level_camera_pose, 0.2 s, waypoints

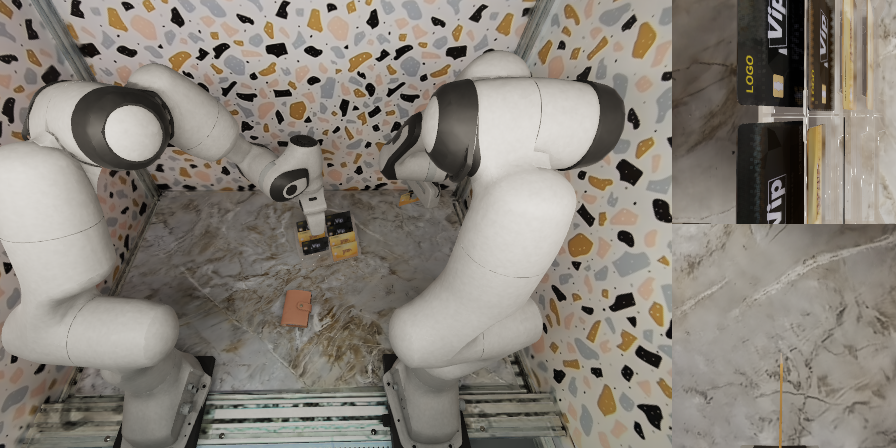R 257 694 717, 1 100 5, -35 -4 93, 1. L -63 740 637, 2 100 -5, 30 -5 -95, 58. Camera 868, 2 76 65, 100 -2 0
R564674429501600505465496593001 L484685409502600495530495405058

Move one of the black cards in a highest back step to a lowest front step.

R564674429501600505465496593000 L484687409502600495530495405060
